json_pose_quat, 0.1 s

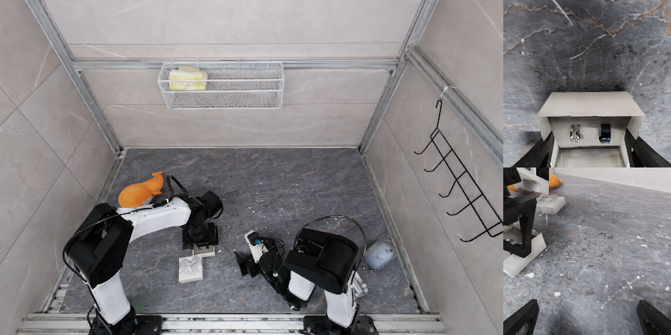R 241 -44 36, 76 54 -37, 58 -82 0, 94. L 249 113 31, -1 0 -100, 16 -99 0, 69. Camera -129 -57 880, 65 0 -76, 0 -100 0
{"right": {"position": [0.241, -0.044, 0.036], "rotation": [0.170, -0.791, -0.250, -0.533], "gripper": 0.094}, "left": {"position": [0.249, 0.113, 0.031], "rotation": [0.001, 0.997, 0.082, -0.003], "gripper": 0.069}}

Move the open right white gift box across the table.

{"right": {"rotation": [0.170, -0.791, -0.249, -0.533], "gripper": 0.095}, "left": {"position": [0.250, 0.112, 0.034], "rotation": [0.001, 0.997, 0.082, -0.004], "gripper": 0.066}}
